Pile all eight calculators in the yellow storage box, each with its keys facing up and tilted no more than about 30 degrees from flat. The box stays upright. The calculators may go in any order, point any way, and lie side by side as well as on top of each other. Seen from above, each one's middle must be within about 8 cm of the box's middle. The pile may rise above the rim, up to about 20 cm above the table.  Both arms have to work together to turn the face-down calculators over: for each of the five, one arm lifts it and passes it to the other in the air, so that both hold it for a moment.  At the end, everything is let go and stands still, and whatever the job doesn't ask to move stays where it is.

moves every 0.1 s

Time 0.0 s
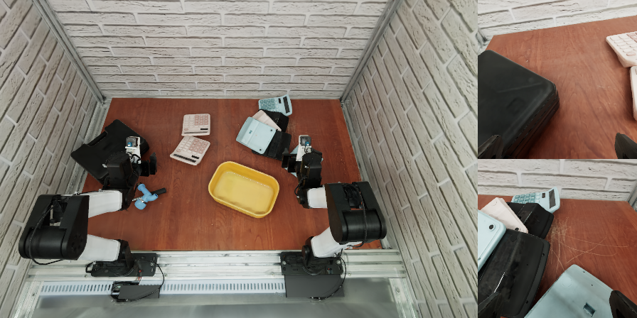C560 R562701379502538592600495500093 L409703376497545589599515495093

R500494500 L500493500
R500488499 L500487499
R498476499498499500500 L503472500498501500500
R496463500497498500500 L505458502497502499500
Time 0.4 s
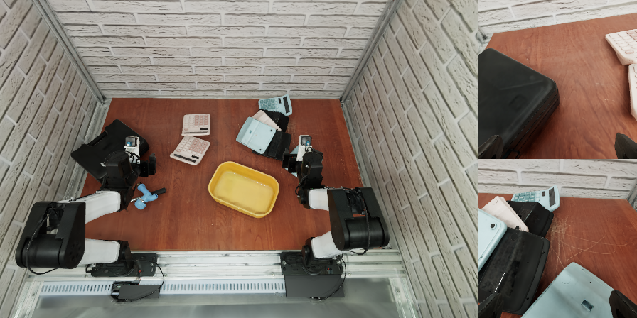C560 R562698378502540592600495500093 L409699376497547588599515495093

R491457501493496500500 L511451505492505498500
R488462498487493500500 L517456502485508497500
R482475493479490500500 L523467497476510497500
R478485489473488500500 L526475492471512496500
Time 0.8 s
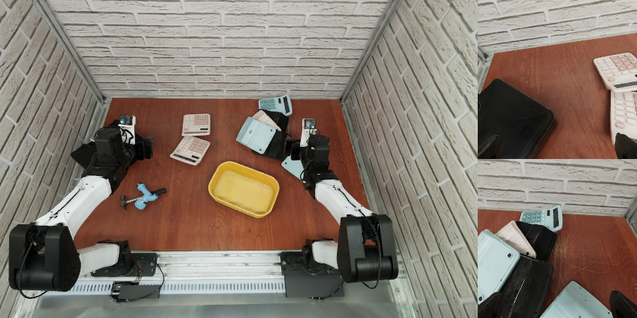C560 R559681381498544590600496504093 L413679380503552585599513488093

R476488486470487500500 L526481488470512496500
R475487483469486500500 L524488486470512496500
R478492482473488500500 L519500483474509497500
R482503482476490500500 L514506483480507498500
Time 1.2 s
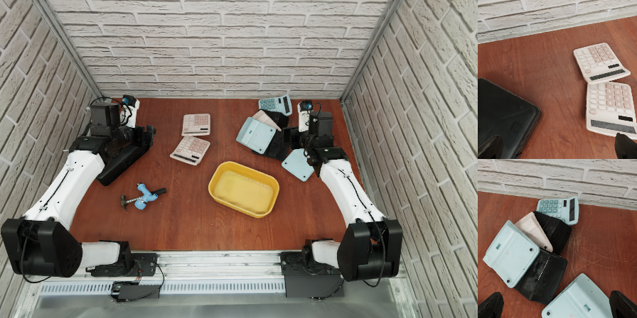C560 R554671381490562578599498515093 L419671381512569572597505478093

R486511481480492500500 L510508484486505498500
R489508484484493500500 L508504490491504499500
R489499489488494501500 L507497495495504499500
R490494493493495501500 L506494499497503499500
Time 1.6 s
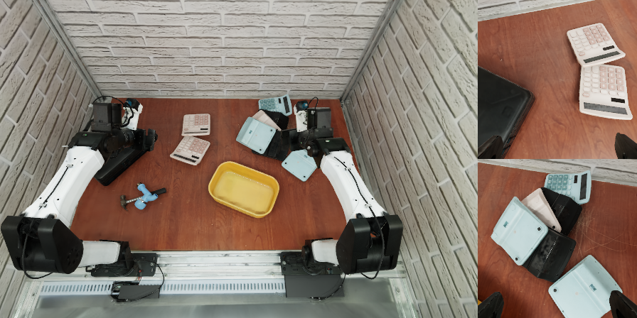C560 R552673378487573567598500519093 L420673377514576564597502476093

R490492495494495501500 L505493501499503499500
R490493494494495501500 L505494501
R491493496495495501500 L505495501
R492494497497496501500 L505494502
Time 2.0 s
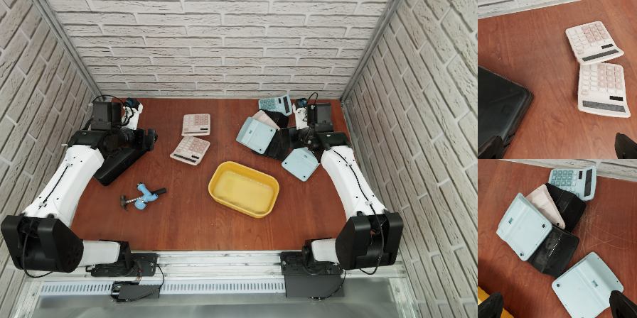C560 R551672378485576564598501521093 L420673377515577563597502475093

R493496496497496501500 L504494502
R493497497498497501500 L504494502
R493495499499497501500 L504494503
R494494500 L504494503
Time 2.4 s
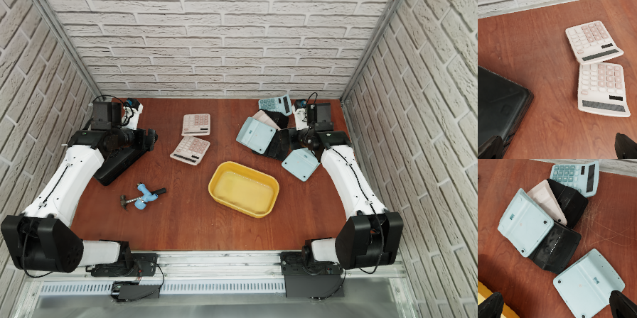C560 R551672377485577562598502521093 L420673377515577562597502475093

R494494500 L504494503
R494494500 L504494503
R494494500 L504494503
R494493500 L504494502
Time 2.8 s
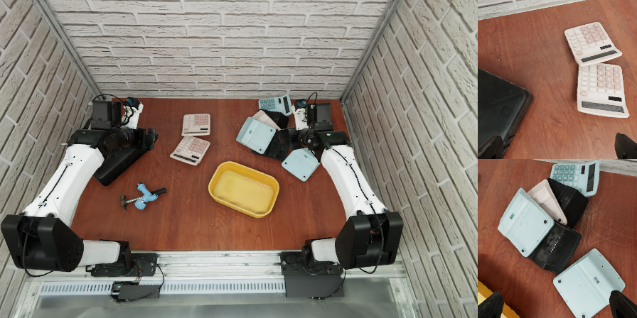C560 R551672377485577562598502521093 L421673377516576563597502474093

R494494500 L503496501
R494493500 L502498500
R494493500
R494493500
R494493501
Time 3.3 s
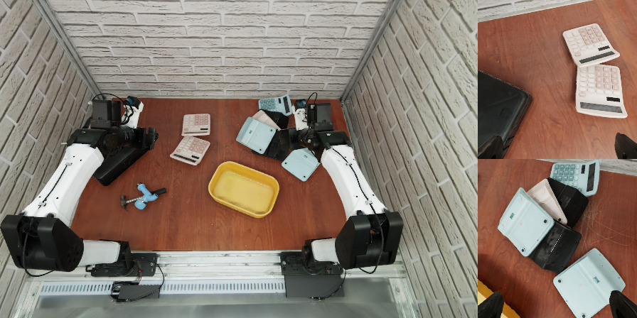C560 R551672377485577562598502522093 L421672377516576563596501474093

R494493501
R495494501
R496497500
R496497500
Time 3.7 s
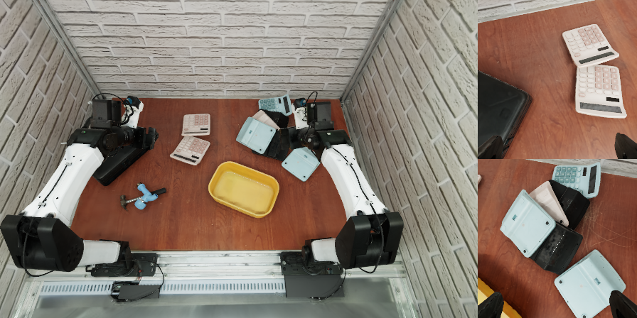C560 R550671377484577562597502523093 L421672377516576563596501473093

R496498500
R497498500
hold
hold
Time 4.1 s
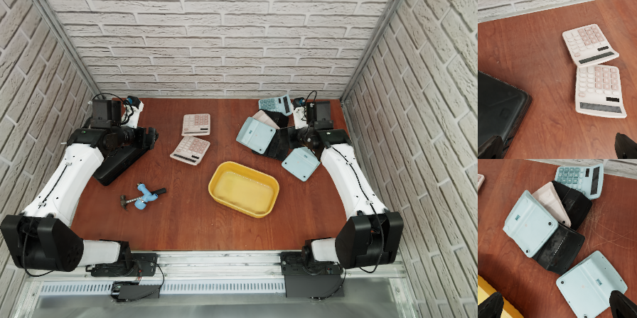C560 R549671377483577562597503524093 L421672377516576563596501473093

hold
L507503503500501499500
L513506506500503498500
L530514513499506494500
L543519520500509491500
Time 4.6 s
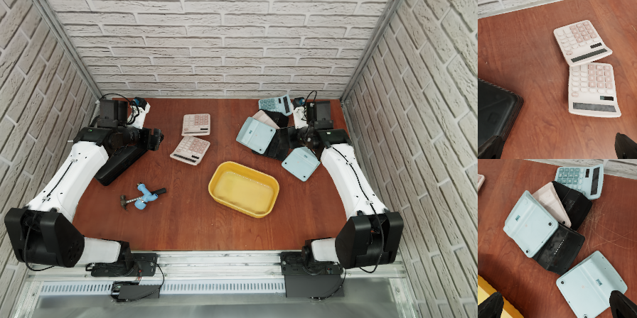C560 R549671377483577562597503524093 L427676379521578560595499468093

L559524526500511488500
L568525530501513486500
L573524533501513484500
L575521535502513483500
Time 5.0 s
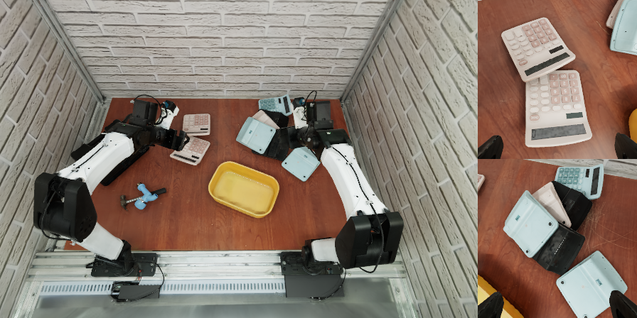C560 R549671377483577562597503524093 L449688386538578550588487454093

L575519535502513482500
L576519534502514482500
L576520534502514482500
L576521532501514482500
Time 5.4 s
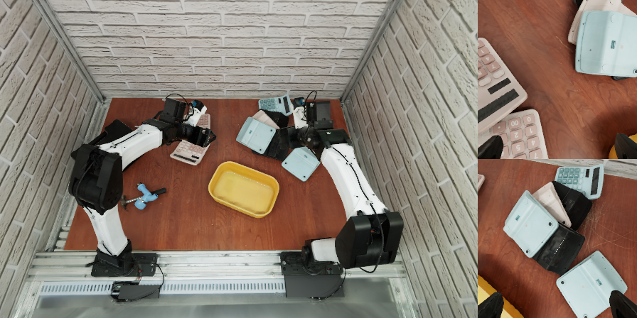C560 R549671377483577562597503524093 L473699397557571541576474441093

L572522529501513483500
L569521527500513484500
L556518521500510487500
L545515517500507489500
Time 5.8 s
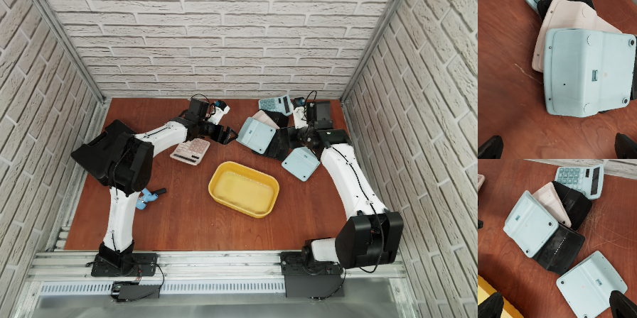C560 R549671377483577562597503524093 L494709405570564532564464432093

L528510510500504493500
L518505508500501495500
L509501505500500496500
L504500504500499497500
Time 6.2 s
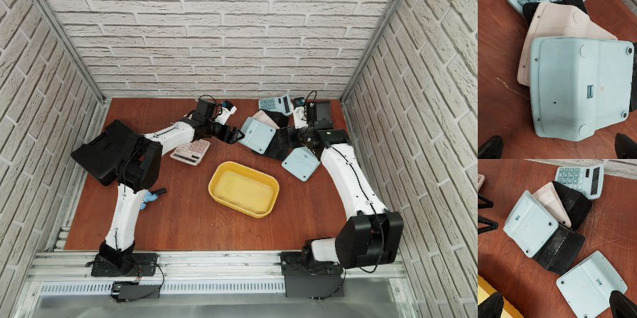C560 R549671377483577562597503524093 L500710407573561530561462430093

L502501503
L502502502
L501502502
L501502502
L501502502
L502502502
L502502502
L501502502
L501502502
L501502502
L501502502
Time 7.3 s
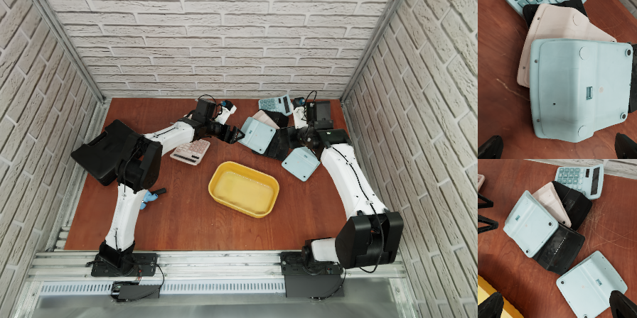C560 R549671377483577562597503524093 L500710407573561530561462430093

L501502502
L501503502
L501503501
L500503500
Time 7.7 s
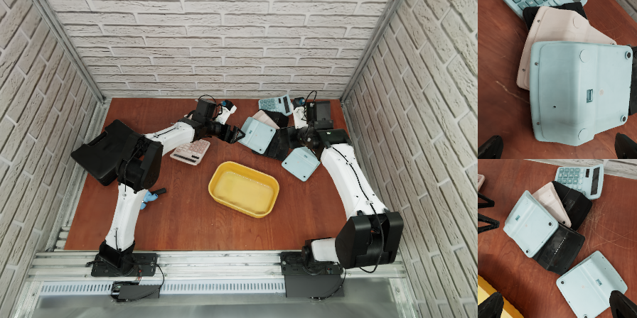C560 R549671377483577562597503524093 L501710408574560531561461431093

hold
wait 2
R499499501498503502500 L502504501
R498498501495506505500 L505506501500501499500
R496494503489514513500 L512511503499502498500
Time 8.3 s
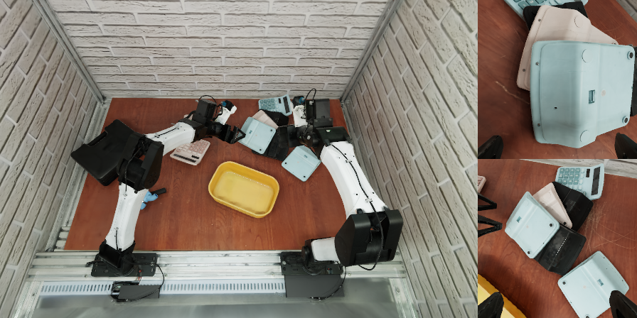C560 R549669378482578560598505521093 L501712408574560530560460431093

R494493502483522520500 L518514504499502497500
R491492501477530526500 L523514504499502496500
R489494497472534531500 L524512502499502497500
R488496494469537533500 L521508502500501497500
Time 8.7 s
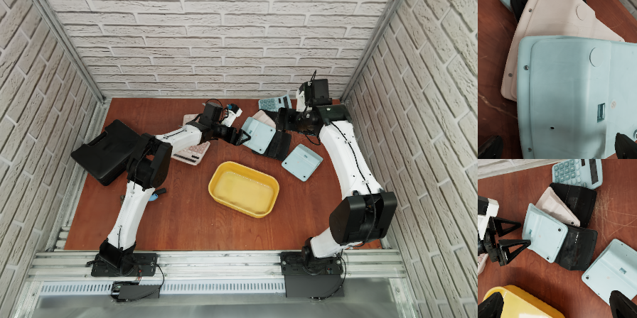C560 R546664383478583552595530494093 L508717409576558528558458430093

R488498491466539535500 L518503503
R489498490465540535460 L511501503
R489497490464541535460 L507500504
R491496490463541535470 L503500503
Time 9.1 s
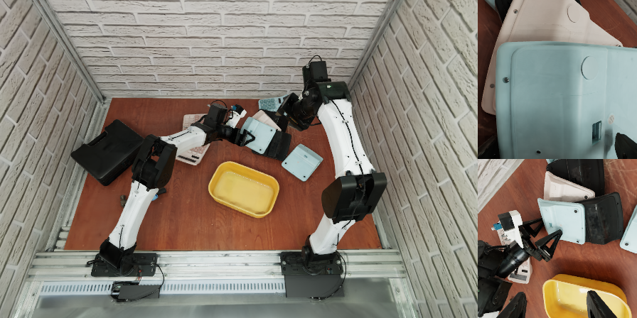C560 R541660384465586538572551452052 L512718409578557527556457430093

R491495491463541536489 L501500503
R490494491463541536495 L500500503500500501467
R489493491463541536500 L500500503500500501467
R487493493464539535500 L499502503500500501482
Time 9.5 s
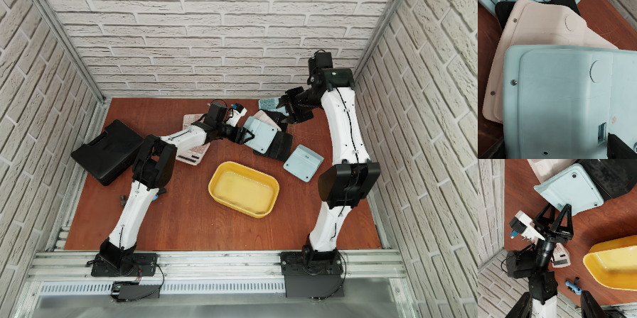C560 R538657385449581529529548417044 L512717410578556527556456430077

R487493496465537534500 L497506501500499502484
R486499499470531528500 L497505501500499502484
R485504502475525523500 L497504502500499502484
R487509502483517515500 L496497501
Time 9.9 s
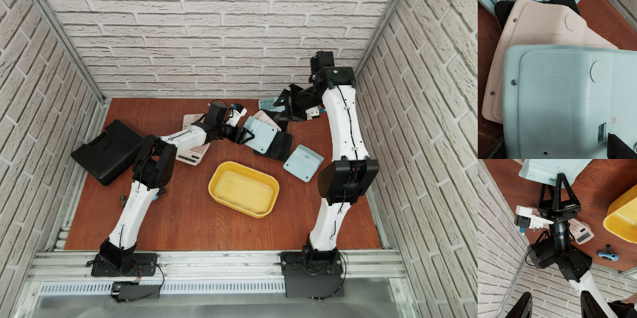C560 R533655385437573526493529404044 L512717410579556527556456430077

R489514503488511509500 L496489501
R494511501492506505500 L493476503
R495505499496503503500 L490461505502499502490
R498504498497502502500 L479450518510497502490
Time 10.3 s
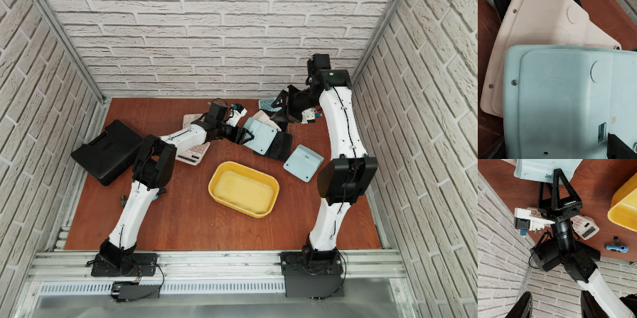C560 R531657386435572526486523404044 L512717409577559525557455431077

R499505497497502502500 L469440529517496502490
R499505496496501502500 L448434548528493505490
R499505495496501501500 L433432562537491507490
R500504495497501501500 L423434565545490512490
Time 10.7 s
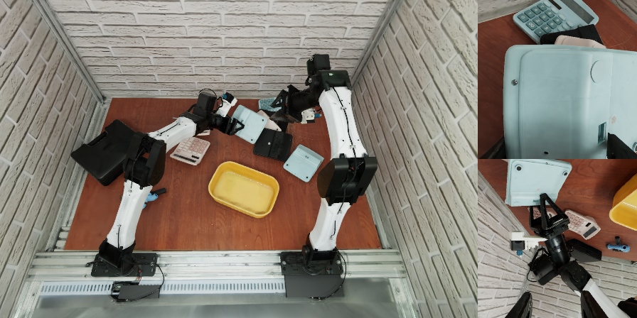C560 R531658387435571527485523404044 L498708421572557540563472427077

R500504495497501501500 L421438563549491517490
R500504495497501501500 L426439553553492523490
R500504494497501501500 L432434547555493527490
R500504494496501501500 L442428536557494532490
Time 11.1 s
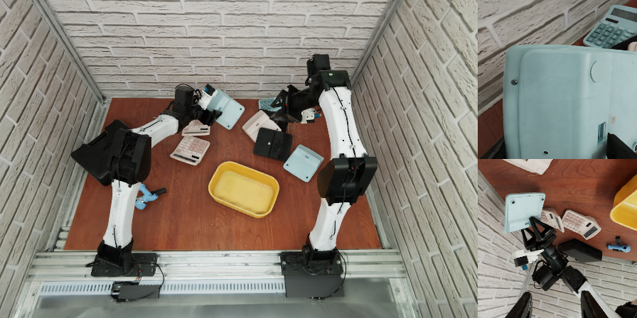C560 R531658387435571527485523404044 L475702435557550566568516429077

R500503494497501501500 L450420530558494535490
R500503494497500501500 L465417518558495538490
R500503494497500501500 L477417509557495540490
R500503494497500501500 L497419493555495541490
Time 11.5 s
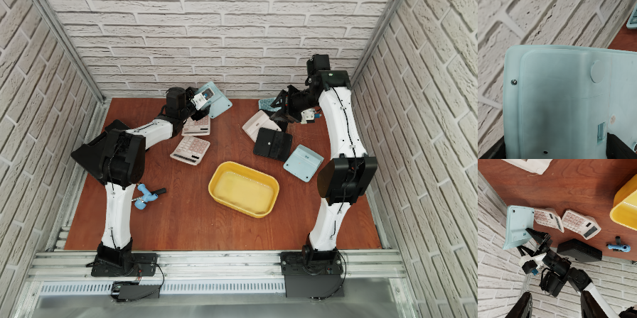C560 R531658387435571527485523404044 L465691439541534585551568448077

R500503494497501501500 L513422481554495541490
R500503494497501501500 L537425463551497540490
R500503494497501500500 L549426453549498538490
R500501495 L551430444545498533490
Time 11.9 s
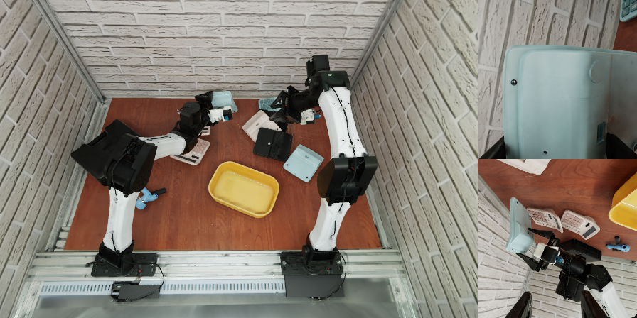C560 R531659387435571526485522404044 L482685426538516591512597478077

R500500495 L547432441543498528490
R500500495 L542438438538498522490
R500500495 L539443437535497518490
R500500495 L531448442529497513490
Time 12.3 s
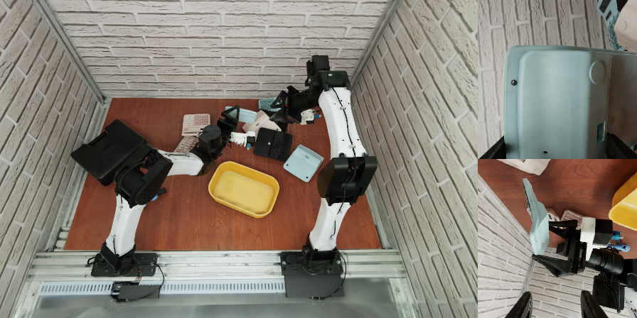C560 R531659387435571526485522404044 L504681404544502590483598506077

R500500495 L524451448525497508490
R500500495 L508453467520496503490
R500500495 L497454481516495499490
R500500495 L486457495512494496490
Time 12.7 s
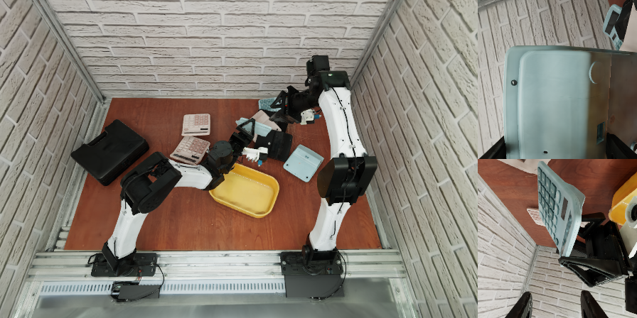C560 R531659387435571526485522404044 L514679392548495587474594520077

R500500495 L484460499509494495490
R500500495 L486463499508495494490
R500500495 L487464499507496494490
R500500495 L487465499507496494490
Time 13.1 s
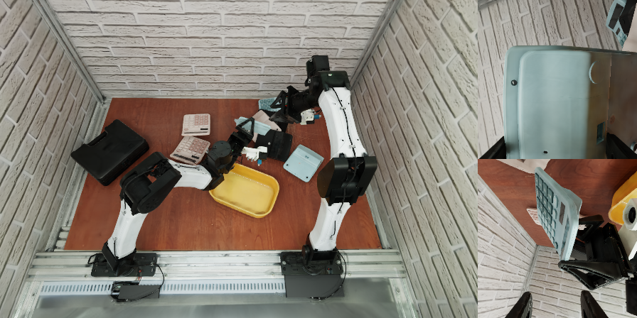C560 R531659386435571526485521403044 L513678392547494588473594521077

R501500495 L487466498506496494490
R501500495 L487466498506496493490
R501500495 L487466498506496493490
R501500495 L487465499506496493490
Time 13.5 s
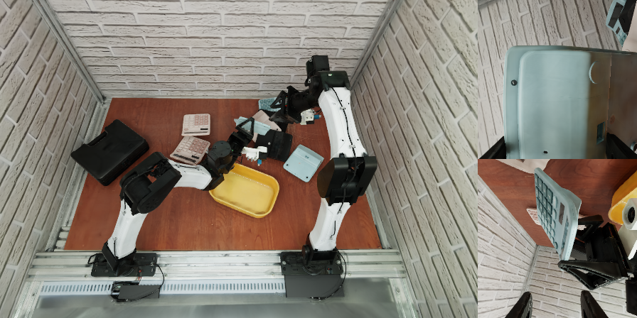C560 R531659386435571526485521403044 L513678392547494588473594521077

R501500495 L487466499506496493490
R501499496 L488466499506496493490
R501498497 L488466498506497493490
R501498499 L488465499506497493490
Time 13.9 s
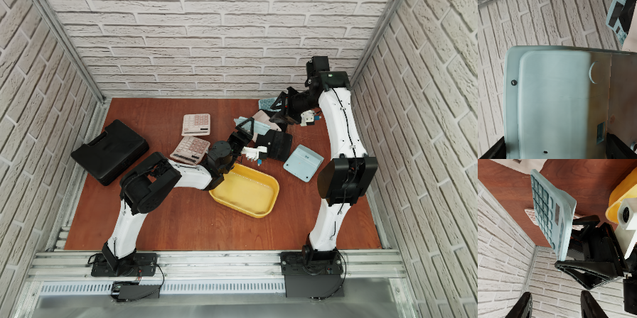C560 R531659385435572525484520403044 L513678392546493588473594521077

L488466499506497493490
L488466498506497493490
L488466498506496493490
L488466498506496493490
L488466499506496493490
L487466499506497493490
L487466499506497493490
L488466498506497493490
L488466498506496493490
L488466498506496493490
L488466499506496493490
L487466499506497494490
L488466499506497494490
L488466498506497494490
L488466498506497493490
L488466499506496493490
L488466498506496493490
L488466498506497493490
R501503500500500501500 L488466499506497494490
R502506500501501502500 L488466499506497494490
R504515498501503504500 L488466498506497493490
R506522497501504505500 L488466498506496493490
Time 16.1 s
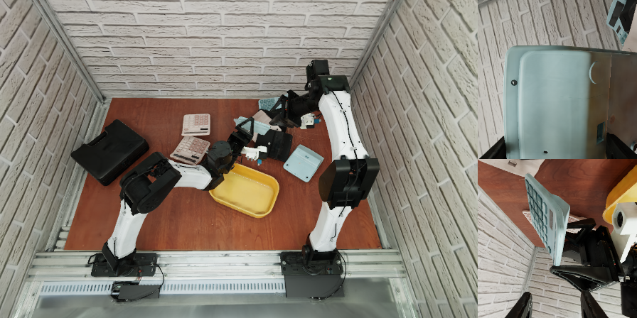C560 R531662383435572525483518403044 L512677392546493588473594521076

R505527501502505506500 L488466498506496493490
R502528506504505507500 L488466499506497494490
R493526511505503506500 L488466499506497494490
R487522514506502506500 L488467499506497494490
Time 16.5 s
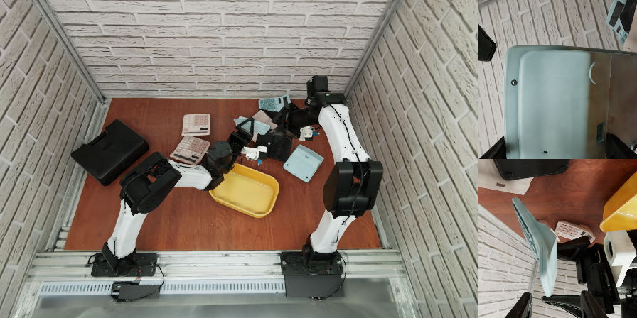C560 R533672382434570527477516404044 L512677392546493588473594522076

R482517517506501504500 L488467498506496493490
R478515516505500504500 L488467498506497493490
R477513513504499503500 L488467498506497493490
R481515512502500502500 L488467499506497494490
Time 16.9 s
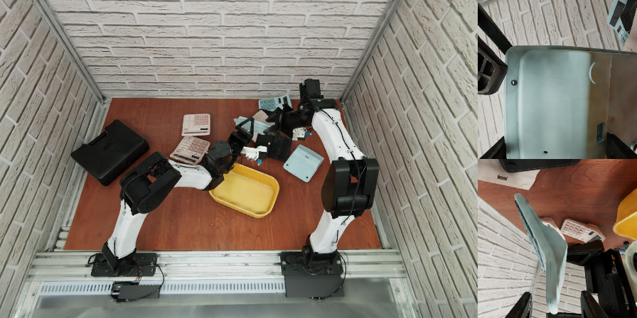C560 R527675385432566531476520405044 L512677392546493588473594522076

R488516509 L488467498506497494490
R492516507 L488467498506496494490
R495517505 L488467498506497494490
R496517504 L488467499506497494490
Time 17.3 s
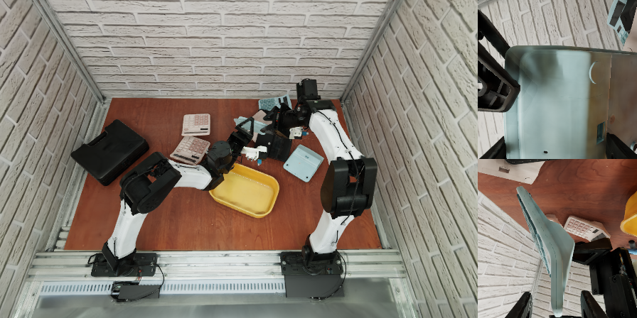C560 R526675387432565533475522406044 L512677392546493588473594522076

R496518503498499500460 L488467499505497494490
R496518502498499499460 L488467498505497494490
R496518501497499499478 L488467499506496494490
R497517502498499499491 L489467498506497494490
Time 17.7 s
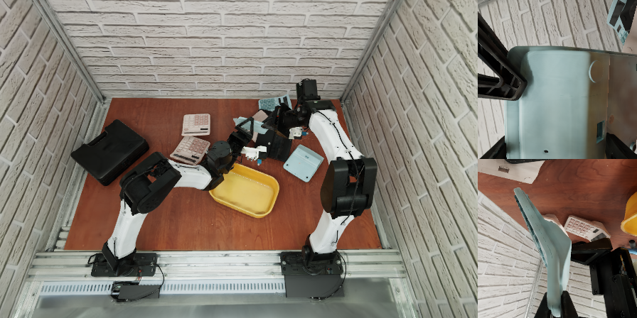C560 R525675387431565533475522406010 L512677392546493589473594522076

R497517502498499499491 L489467498506497494490
R497517502498499499491 L488467499506497494490
R497517502 L488467499506497494490
R497517502 L489467498506497494490
R497516502 L489467498506497493490
R498514502 L490465498506497493490
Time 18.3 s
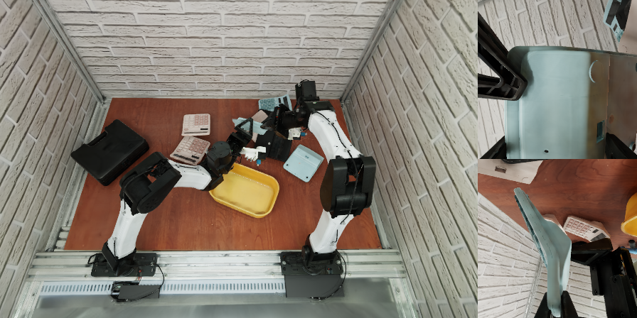C560 R525677387430564532475521405010 L511679393545495589471594520076

R499511501 L490462499507497492490
R500508500 L491460499507498492490
R501507499 L491459498508498492519
R501507499 L491459498508498492519
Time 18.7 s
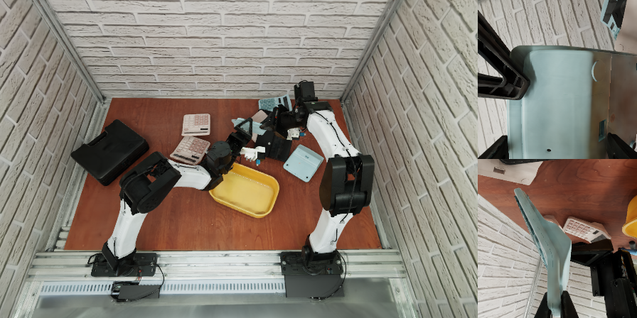C560 R524678388431565532475521405010 L511679393545495589471594520086

R501506498 L490458493508498492514
R502502498 L488459490507498492500
R502501498 L482459480505497491500
R502500498 L477457471504497489500
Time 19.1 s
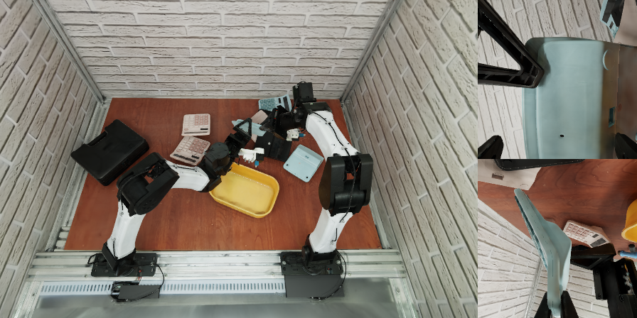C560 R524680388432566532475520405010 L509678390545495589471594520093

R502500492501495499491 L467459466497495482500
R501498486504490500491 L459465468489492477500
R501497473509479500491 L449477475478488469500
R501494463513470501491 L442489481470485464500
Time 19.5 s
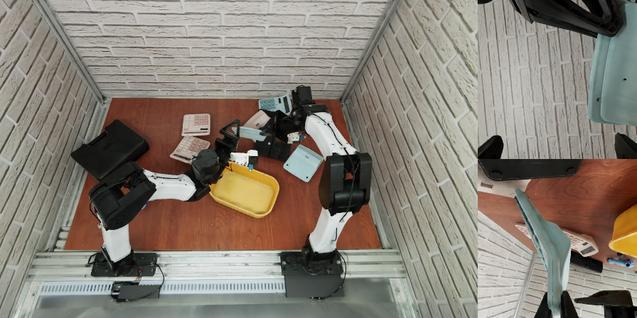C560 R525684384432569525486522403010 L499668380540495592491599509093

R499489454517462502491 L440504484465484460500
R500484450520458504491 L439517485463483458500
R500483446522455505491 L440527485463482456460
R499482443522454506491 L440533486464480456460
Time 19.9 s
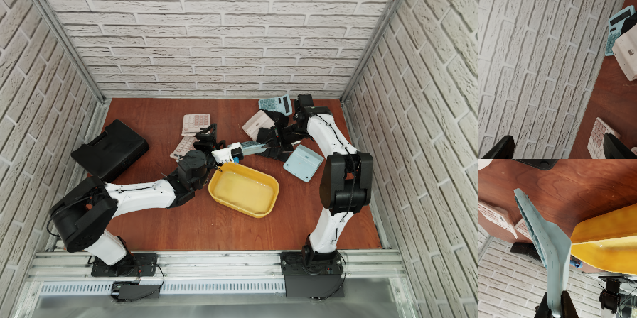C560 R526687372427568507525535410010 L484668374531511595533592478064

R499481441522453506491 L441535487466478455476
R499481439522453506491 L443535487468477453500
R500484439521454507491 L447536487470476452500
R500486439520455507491 L451536487471475452500
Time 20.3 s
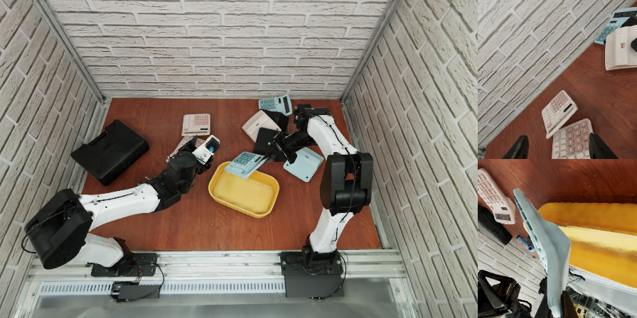C560 R527689359428568486560550437010 L469676371521528594574558466050

R501491448516463506491 L456536487472475452500
R500496456513470505491 L460535486473475452500
R500497469508480504491 L464536486474474452500
R501497479504488503491 L467536486475474452500
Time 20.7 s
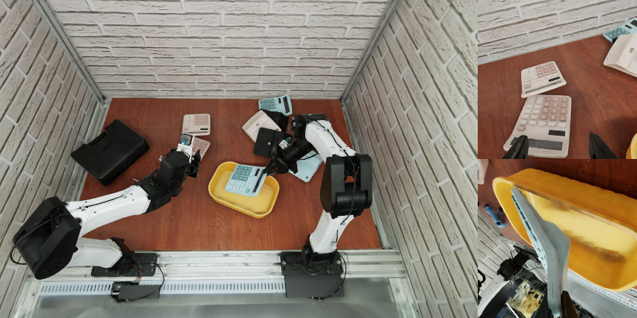C560 R528692349432569474573557463010 L459685369517542589597509477050

R500492486502494503491 L471535487475473452500
R499488490501497503491 L472534487475472452500
R498486492500499504491 L476531487475471453500
R497485493500500504491 L478531487476470454500
